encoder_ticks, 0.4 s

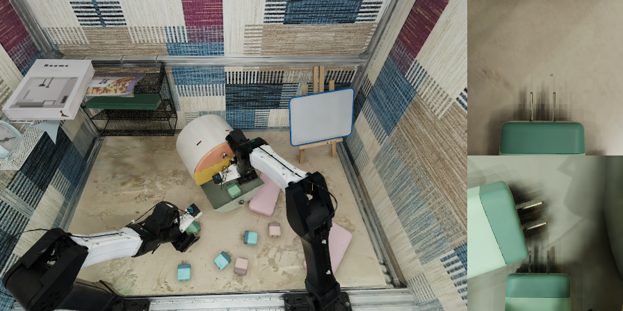R joints 28 120 103 -55 4 -83, 429 -93 93, 29 7 -96, 89 34 29, 50. L joints -35 83 27 4 10 13, 247 97 17, 38 -49 -79, -78 -63 1, 69. Camera -112 -45 889, 63 -2 -78, -3 -100 0
2364,3414,3215,1424,2098,1101,50,1650,2992,2358,2090,2158,2200,69

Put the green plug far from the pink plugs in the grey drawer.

2366,3390,3236,1340,2097,1110,50,1646,3017,2361,2131,2154,2196,28
